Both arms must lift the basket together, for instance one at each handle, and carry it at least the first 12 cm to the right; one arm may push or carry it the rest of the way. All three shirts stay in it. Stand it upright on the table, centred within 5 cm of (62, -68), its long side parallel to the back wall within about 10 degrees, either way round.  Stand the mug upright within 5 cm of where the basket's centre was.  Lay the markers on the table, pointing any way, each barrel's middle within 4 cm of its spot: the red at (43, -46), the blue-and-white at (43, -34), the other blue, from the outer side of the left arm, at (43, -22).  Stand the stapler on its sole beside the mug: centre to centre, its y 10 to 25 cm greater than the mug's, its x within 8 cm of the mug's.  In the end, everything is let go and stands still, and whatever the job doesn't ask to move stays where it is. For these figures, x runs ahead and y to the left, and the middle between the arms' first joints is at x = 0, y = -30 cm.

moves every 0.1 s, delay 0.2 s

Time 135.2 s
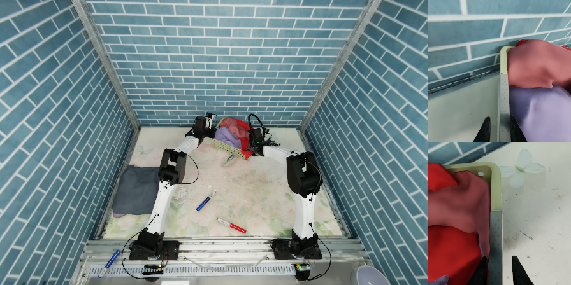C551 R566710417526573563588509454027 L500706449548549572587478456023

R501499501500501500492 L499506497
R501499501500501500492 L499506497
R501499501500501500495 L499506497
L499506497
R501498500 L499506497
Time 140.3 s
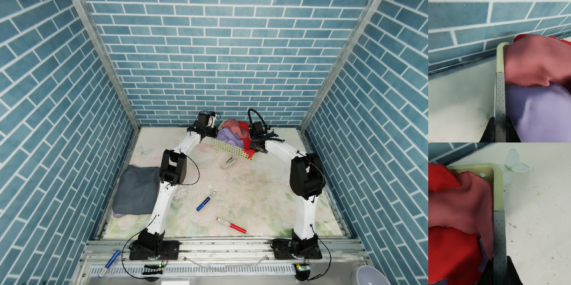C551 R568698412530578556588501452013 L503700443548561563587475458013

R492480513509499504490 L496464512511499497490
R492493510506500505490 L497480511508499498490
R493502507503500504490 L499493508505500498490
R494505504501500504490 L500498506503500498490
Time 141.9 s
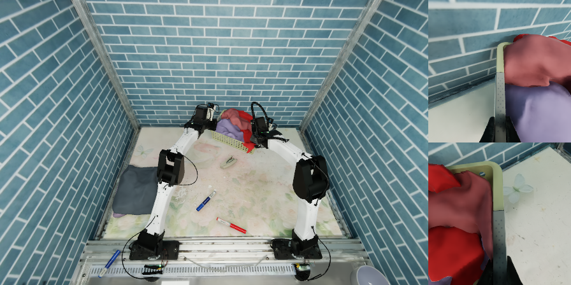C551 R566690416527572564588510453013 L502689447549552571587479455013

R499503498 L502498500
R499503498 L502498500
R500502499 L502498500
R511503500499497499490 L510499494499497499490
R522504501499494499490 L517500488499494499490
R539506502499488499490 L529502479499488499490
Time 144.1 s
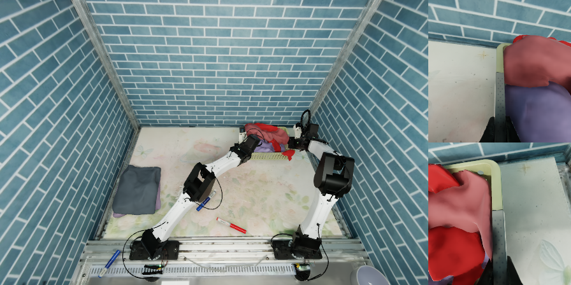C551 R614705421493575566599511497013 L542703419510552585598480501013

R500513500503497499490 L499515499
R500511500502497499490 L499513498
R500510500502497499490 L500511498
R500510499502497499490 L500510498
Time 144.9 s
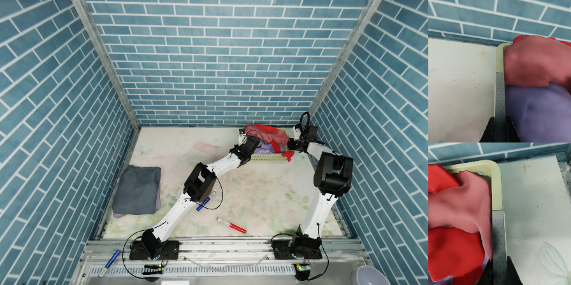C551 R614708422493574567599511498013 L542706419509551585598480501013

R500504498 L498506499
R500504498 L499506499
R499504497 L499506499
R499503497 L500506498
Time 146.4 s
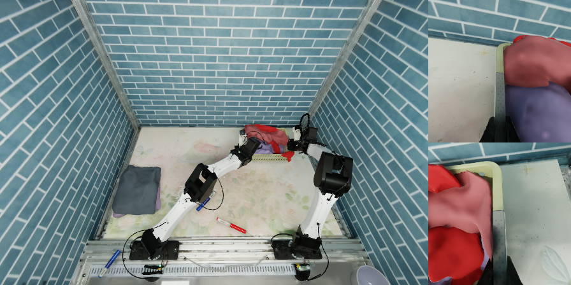C551 R614708422492572569599510500013 L542706419508550586598480503013

R499503497 L500505499
R500503497 L500505498
R500503497 L500505499
R499503497 L500503499
R499503497 L500500500500500500490
R499503498 L500499499500500500525
R499503498 L500499500500500500525
L500497500500500501521
R498498502 L501497498499502502500
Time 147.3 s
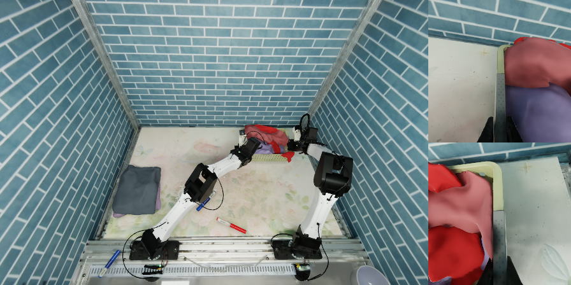C551 R615710421493573568599510499013 L542706420507550587597478505036

R498498502 L501487495499503503500
R498498502 L501478492499503504500
R498498502 L500458485499504505500
R498498502 L498438479499504505500
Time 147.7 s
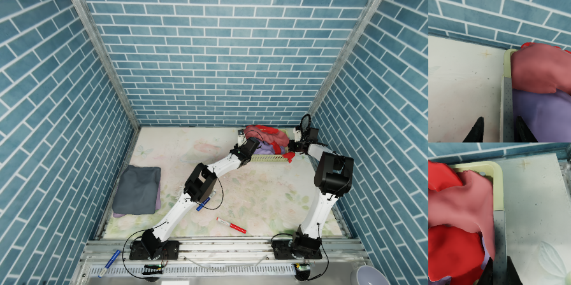C551 R615710421493573568599510499013 L541706420507550586597477506037

R498498502 L489427469495509508508
R498498502 L480418463493514509508
R504490506 L465435458489521512515
R510482510 L454459456486527515511
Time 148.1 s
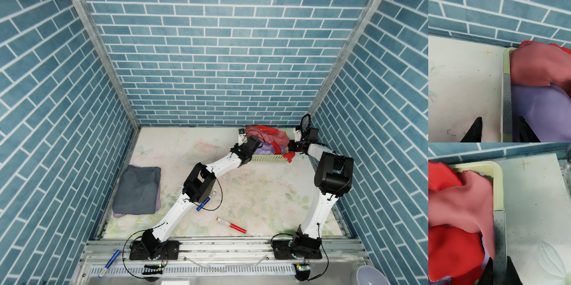C551 R615710421493573568599510500013 L539694413510555583598480501047

R521479518 L448496455485533518516
R533478524 L447520457485537519511
R541480527503501501490 L458533456490541517511
R549482527504503501490 L472531456496545512506
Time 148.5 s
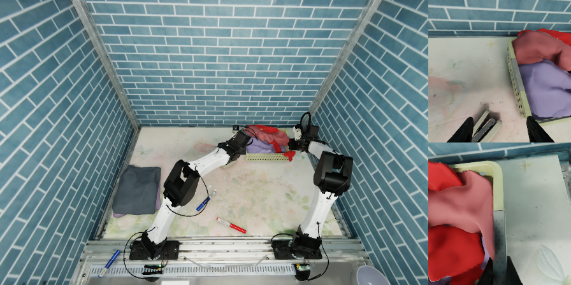C551 R618709426490576565599510504013 L521698399520572567598492480067

R550482524505505501490 L484521463503544506500
R546481523505505501490 L491510472509541501500
R538483520504504501490 L498495486512533498500
R532485519504503502490 L501486494514526497500
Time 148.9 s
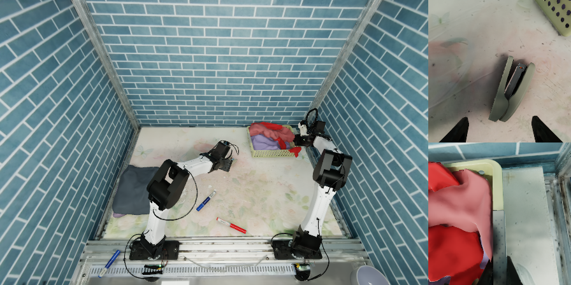C551 R631710433492576565600509502013 L511716386533580550586496450071

R526488514504503502490 L506475500513519496500
R523492511504503502490 L508471502511514497500
R520495507504503502490 L507469503509510498500
R518497506504503502490 L504471502508508499500
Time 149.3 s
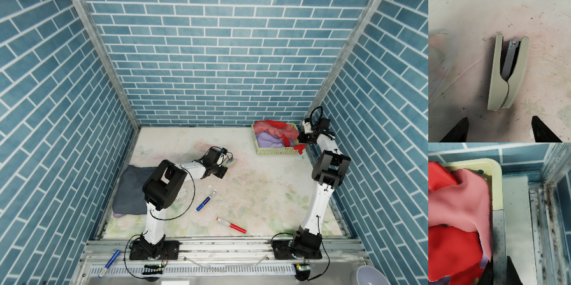C551 R635710437491575565600509503013 L511718385542576549579496439071

R517499504504504502490 L502473501507506500500
R517500504504504502490 L502474501506506500500
R517500504503504502490 L501478500505505500500
R517500504503504502490 L500488499502503501500
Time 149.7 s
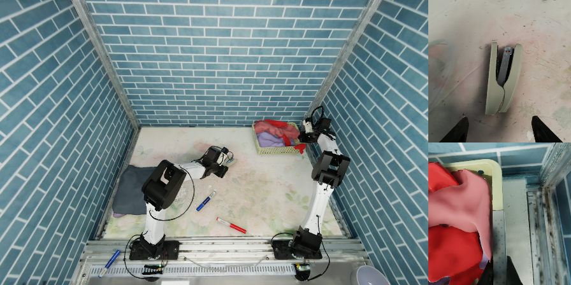C551 R636710437491575566600509503013 L512714386545574551577498436071

R516500504503504502490 L499498498
R516500502503505502490 L498504498
R515500502502505502490 L499503499
R515500502502505502490
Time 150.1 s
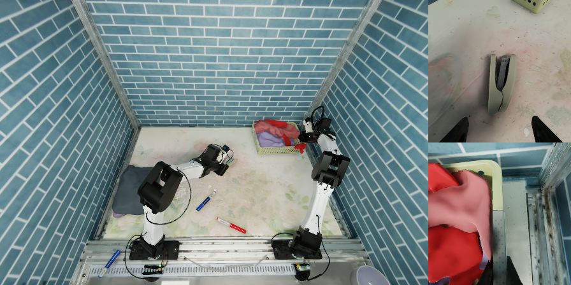C551 R636710438490574566599509504013 L511711385546573551575500434071

R512500501502504501490
R508500500501504501490 L501499502
R503500499 L501499502
L501499502
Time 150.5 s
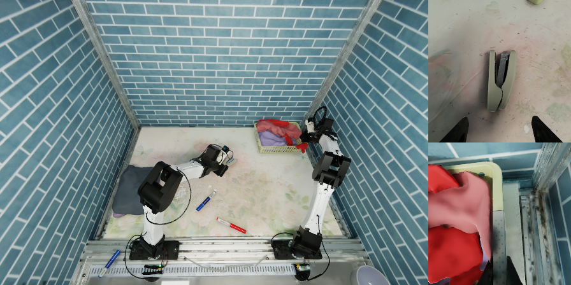C551 R641710439492573568599510501013 L511711385545573551575500433071

R496500499 L501499502
R496501499
R496500499
R495501498
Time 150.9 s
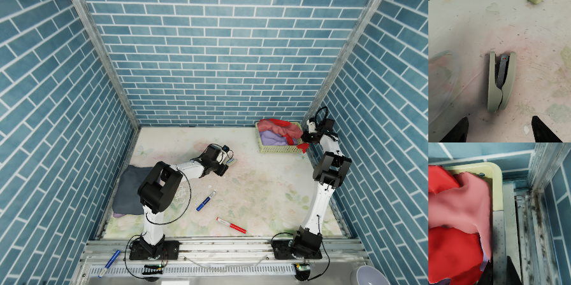C551 R641710439493572569599510500013 L512711385546573551575500433071

R495501497 L500502500
R495501497 L500502500
R496501497 L500502500
R497501496 L500502500
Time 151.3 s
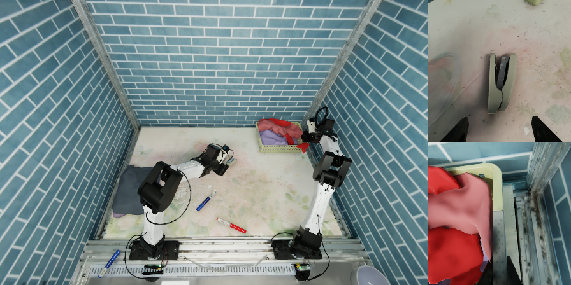C551 R641710439493571570599511499013 L512710386546573551575500433071

R498501496 L500502500
R498501496 L500502500
R499501496 L500502500
R499500496 L500502500
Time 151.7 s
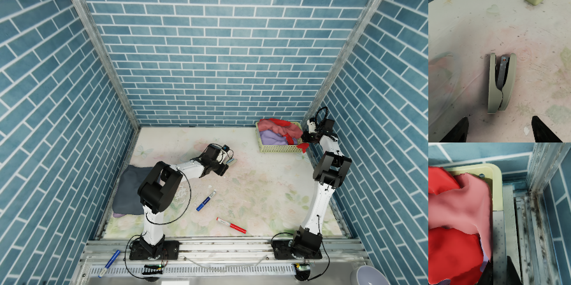C551 R641710439493571570599511499013 L512710386546573551575500434071

R499501496 L500502500
R499501496 L500502500
R499501496 L500502500
R499501497 L500502500
R499501497 L500502500
R499501498
hold
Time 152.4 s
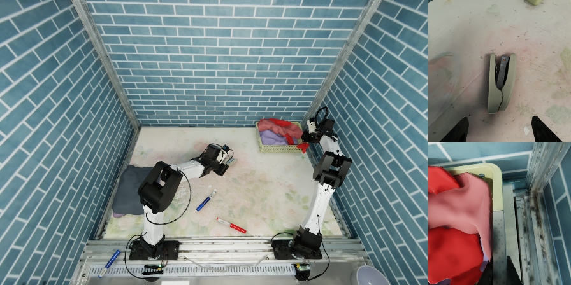C551 R641710439493572569599511499013 L512711386546573551575499434071

hold
hold
hold
hold
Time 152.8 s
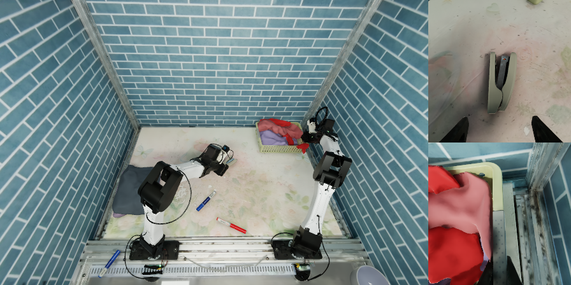C551 R641710438493573568599511499013 L512711385546573551575499434071

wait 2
R500499500500499500528 L504506505
R500499500500499500528 L509511511501501500500
R500497502501499500522 L515518517
R503491507504499498500 L519520521
R504478508505499498500 L518517519
R505467508506499498500 L516512517
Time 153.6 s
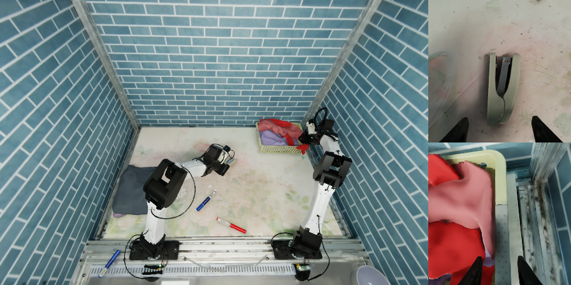C551 R640711435491576564599513498039 L515718391545574550575499434071

R505447507507500497500 L513507511
R505432506508499497500 L512504509
R492426503510492494512 L510503506
R480425501512485490512 L509503505
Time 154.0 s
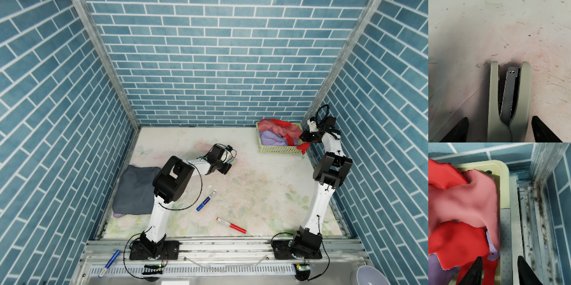C551 R639703435491577563599513499039 L518722395545574551575500434071

R462442494514475487525 L508502503
R448446492519467485519 L507501502
R438451490524462484525 L506500501
R439449495532460483515 L505499500
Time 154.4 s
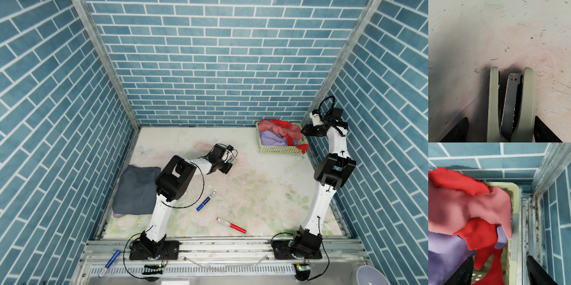C551 R629688427484577562598505520072 L519724396545573551575500434071

R447454498535463484508 L505499499
R454458500535467486500 L505498499
R466462505532474488500 L504499499
R474465508529480491500 L504499499
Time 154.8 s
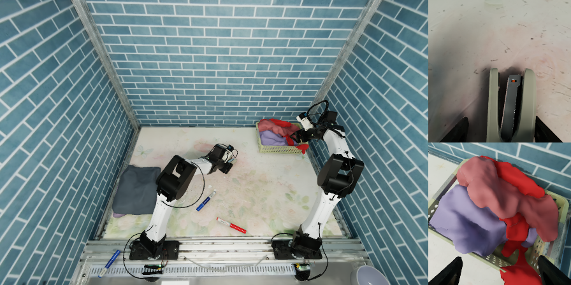C551 R613683419470570565587492549083 L519724396545573551575500434071

R485468513524487494500 L502499500
R492471515520492496500
R496473516517495497500 L500500501500501500460
R497475515515496498500 L500500501500501500460
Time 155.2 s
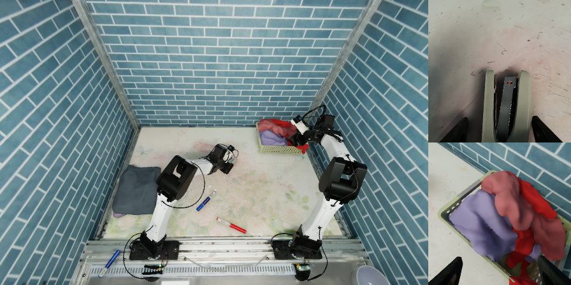C551 R607681418465563569578480559083 L520723396546573551575500433062

R497476513514496499500 L500500500500501500460
R497476513514496499500 L499500499499501500463
R497478512512497499500 L499500499499501500464
R499482511510498499500 L499501499499501500464
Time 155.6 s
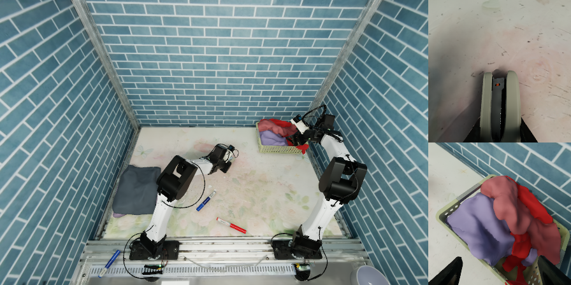C551 R607679419463560571577477560083 L520723396546573551575500433037

R500487509508499499500
R502492507506500499500
R502495504503501499500
R502498502
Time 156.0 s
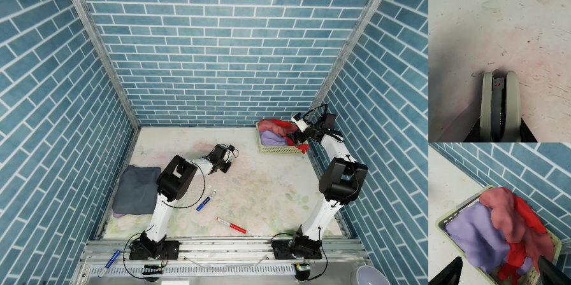C551 R606675421462555574576472559083 L520723396546573551574500433037

hold
hold
hold
hold
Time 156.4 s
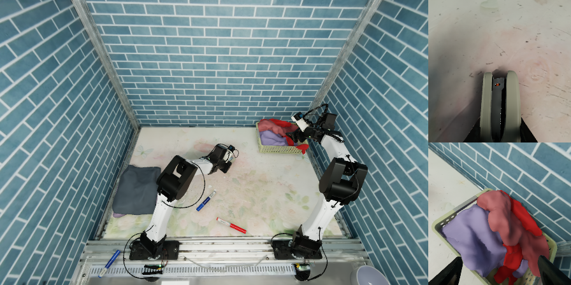C551 R606675422462554575576471559083 L521723396547573550574499433037

R492500495501497499500 L499490500
R484499490502493497500 L499480500
R465499479506485495500 L498459496498503499490
R451499472510478493500 L497439493496506498490
R437501465516472492500 L489421482491516495490
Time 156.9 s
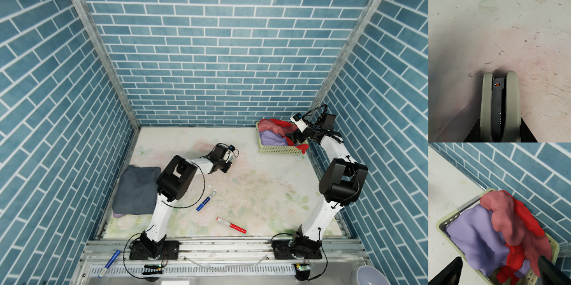C551 R600675417459554573571468563083 L521722394546576546573498431037

R432501464521469491500 L484407476488523490490
R431502462525468490500 L478408465486529486490
R432500463528469490500 L476419453483532485490
R433496462530470489500 L481437444483532485490
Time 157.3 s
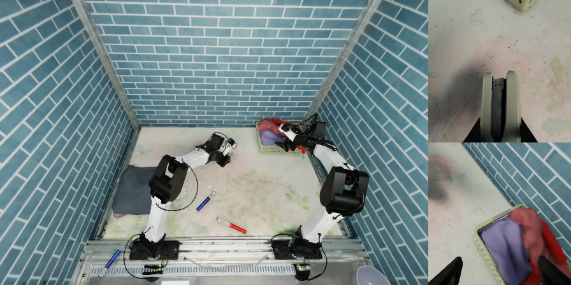C551 R579677403442547566547453575083 L515699392559575528558484420037

R434494461532471488500 L487447440484530485490
R435491460532472488500 L493457447488525487490
R435492460532473488500 L496461456492520488490
R436494462531473490500 L499467470496513490490
